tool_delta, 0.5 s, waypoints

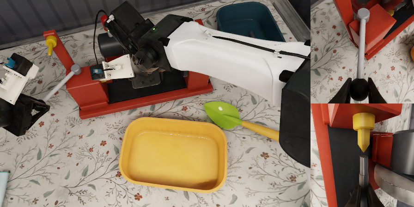R -89 515 377, -30 85 43, -16 -49 86, 12. L -305 478 261, 30 78 54, 88 -1 -48, 28. Camera 625, -7 88 47, 100 8 0

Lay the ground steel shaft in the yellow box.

R507500499500500500488 L505478504484502519493
